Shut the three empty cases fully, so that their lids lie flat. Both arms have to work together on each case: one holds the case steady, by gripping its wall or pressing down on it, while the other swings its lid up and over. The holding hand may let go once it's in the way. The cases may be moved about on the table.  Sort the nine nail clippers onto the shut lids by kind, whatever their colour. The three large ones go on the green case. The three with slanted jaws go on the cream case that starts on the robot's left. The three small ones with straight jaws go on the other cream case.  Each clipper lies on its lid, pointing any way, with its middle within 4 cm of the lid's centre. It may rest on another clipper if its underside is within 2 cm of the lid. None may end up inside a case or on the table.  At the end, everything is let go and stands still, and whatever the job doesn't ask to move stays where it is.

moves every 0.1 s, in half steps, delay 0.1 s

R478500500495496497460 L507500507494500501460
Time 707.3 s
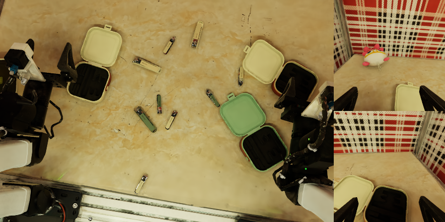C580 R585663302530522593595496470089 L426653326514504599599492486089

R456500501491494493460 L512500512490500504460
R429498502486490490460 L516496520487500504464
R419492502485488486460 L519488525487500506484
R431490502485492484460 L516492524487498506492
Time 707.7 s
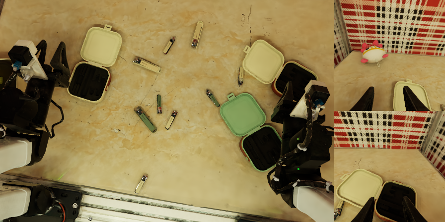C580 R575665301525527593597492476031 L428654327515510598599493485038

R436490505483492483479 L516500522481498507500
R434490505481492481500 L516504522479498508500
R426490505481488481500 L517498526477498510500
R452492502485494484500 L509496519485498509500
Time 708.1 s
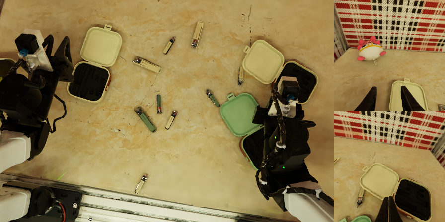C580 R562664302518533592598484487000 L431655330516519597599494485034

R453496500485492484500 L509498517483498509500
R445496499485490482500 L511500518479498510500
R429488502485484482500 L518492521479500510500
R420482506485480482500 L520484525479500510500
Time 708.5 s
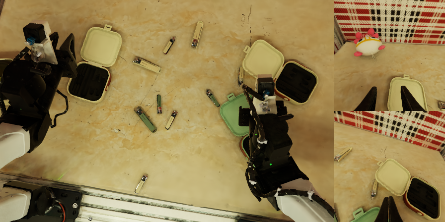C580 R551666301513541590597475497000 L434656333515530594599495485034

R422486505484480480500 L518490521477500510500
R429490502485480482500 L515496518477498510500
R427498500483478481500 L515500518475500510500
R425506501482476479500 L515506518471500511500
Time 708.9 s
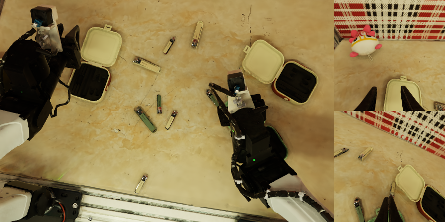C580 R537663302504546589594469511000 L437654337515539591599497484034

R431506502483478481500 L513508518473500509500
R427504500484474480500 L515512516471500509500
R421502501486470480500 L516514513469500511500
R425500501487472484500 L516512513471500511500
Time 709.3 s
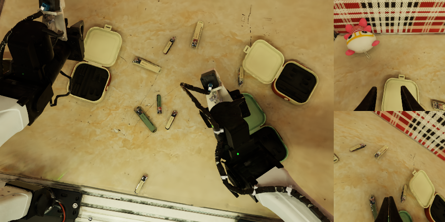C580 R526664302498553585589462526000 L440654340515551585599499483034

R417500502487468484500 L516510513471500509500
R415500500487466486500 L515512514469500509500
R421500501490468488500 L512512512473500509500
R415502498492464487500 L514514512471500509500
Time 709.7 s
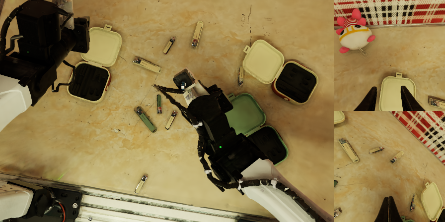C580 R514664303489558581580458542000 L443655343514562577598501482034

R413502499492462487500 L516516509469502509500
R417500500494466489500 L514514510473502509500
R411496499494464489500 L516516509473502507500
R408496497496462489500 L517520505469502507500
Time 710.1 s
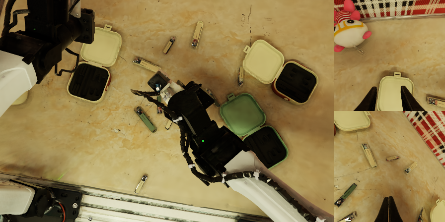C580 R502665303480562576570455556000 L446656346512572569598502480034

R413496499496464490500 L519518507471504507500
R410500497499462492500 L519520505470504505500
R408500497499460492500 L516526501468504505500
R410500497499462492500 L516524501470504505500
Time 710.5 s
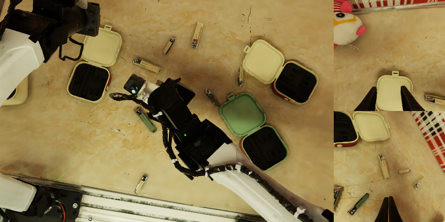C580 R489665303470564571557452567000 L448658348511580559598503478034

R404496498501460494500 L516528501470504505500
R400496497501460494500 L516532497469506507500
R402498494503460495500 L514532498471506507500
R399502493503462495500 L513534494470506505500
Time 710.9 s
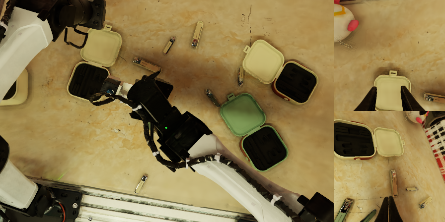C580 R476665303460565565543450576000 L451662351510587549597502477034

R399506493503462495500 L510536490470506505500
R396504495506462497500 L509536490470506505500
R424502495504470497500 L507528491477506506500
R432512491504474497500 L504526487479506506500
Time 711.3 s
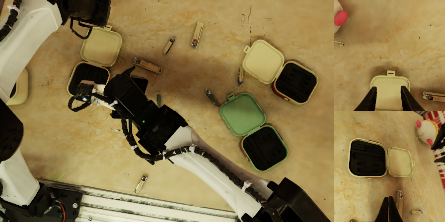C580 R461666303451564559528448580000 L452666352509592538597501475034

R438516492504476499500 L504524485481506505500
R432520495504476499500 L505522491482506503500
R438520494504478501500 L505522491482506503500
R449508497505482503500 L503520491486504502500
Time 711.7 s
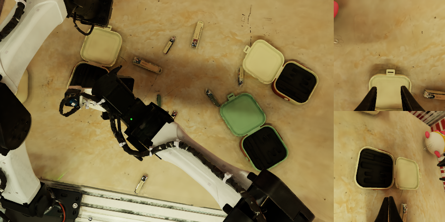C580 R454670303447565554519446582000 L452669351508595531597501474034

R459504497505484505500 L502518489488504502500
R464502500505488505500 L501516492490504502500
R466504502505488507500 L501516494490504502500
R468506501505490507500 L501516496490504504500
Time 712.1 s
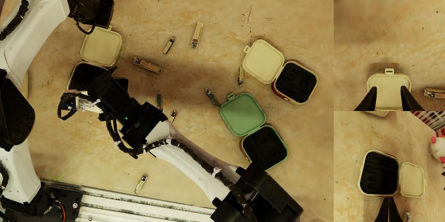C580 R451673302445565552514446583000 L453671350507596527596500473034

R469508499505490507500 L501516496490504504500
R469508499505490505500 L501514496492502501500
R471510499505490505500 L501514496492502501500
R473506496503492506500 L501512496494502501500
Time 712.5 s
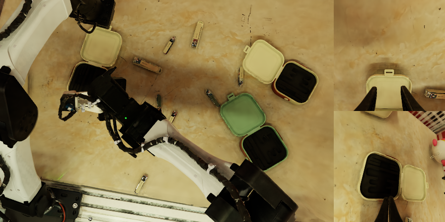C580 R449675303443564551512445582000 L453673351507597525596500472034

R475500498503492506500 L501510496494502501500
R477494498503494506500 L501508496494502501500
R477494498503494506500 L501508496494502501500
R479496497503494506500 L501508496494502503500
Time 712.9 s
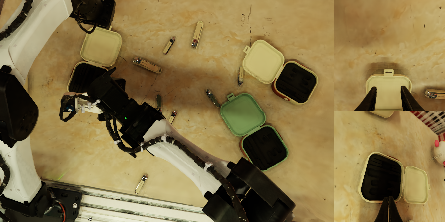C580 R448676303442564551511444582000 L453673350507597525596500472034

R479496497503494506500 L501508496
R482496499501496504500 L499504496
R488494500
R492492501
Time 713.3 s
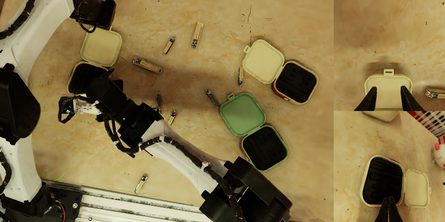C580 R446676302440563550510444582000 L453674350507597522596500472034

hold
hold
hold
R498516500 L504516510
R494532499 L505530517
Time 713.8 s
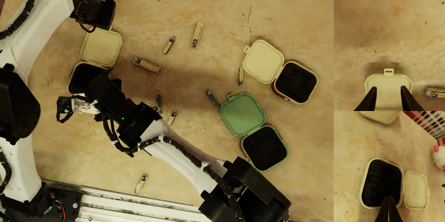C580 R446675302440562550510444582000 L453674350506597522596500472034

R491544497 L508544521502502498500
R493550497 L508546523
R495540497 L508536521
R500532500 L505532515
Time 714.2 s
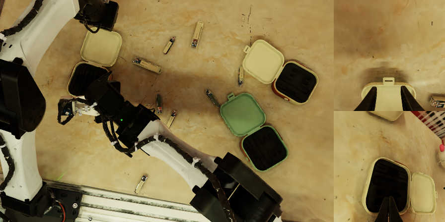C580 R444681302440563549509444582000 L453680352506598521596500471034

R502528500 L504530510
R506528499 L501530504
R508532497 L500532500
R509536494 L500532498
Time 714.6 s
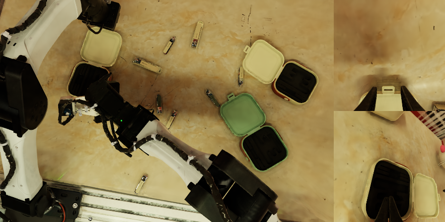C580 R443683303439561550510443582000 L454683354507597523596500471034

R511538494 L500532498
R511540492 L499530496
R513536492 L499526496
R513530492 L499520496
